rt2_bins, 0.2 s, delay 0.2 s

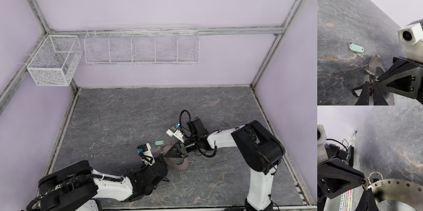R 249 14 70, -26 91 -32, 60 -10 -79, 2. L 235 48 81, 83 -31 -47, 2 -82 58, 5. Camera -119 62 871, 64 -1 -77, -2 -100 0

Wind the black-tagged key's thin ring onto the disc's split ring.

0 127 128 128 127 130 129 255 128 128 128 128 128 128 244
